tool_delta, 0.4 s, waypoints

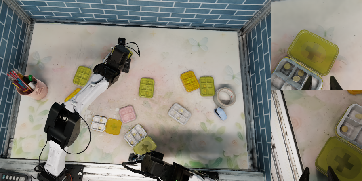R 34 903 -99, -47 87 14, 31 2 95, 26. L -66 891 369, 13 78 61, 98 0 -21, 25. Camera 948, 0 97 23, 100 0 0

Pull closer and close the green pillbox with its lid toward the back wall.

R509498495498507500501 L513512502498505502501
